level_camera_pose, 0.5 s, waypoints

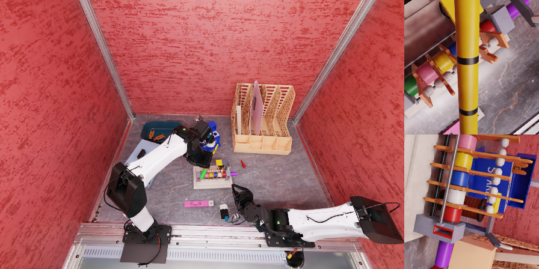R 160 750 297, -41 35 84, -21 -94 29, 38. L 35 689 380, 40 92 0, 81 -35 -47, 7. Camera 872, 2 77 63, 100 -2 0
R540687324459535584479406529038 L509672345540592500581465453007

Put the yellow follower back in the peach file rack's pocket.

R532676323429510570480402493043 L510670346543590504581464454000
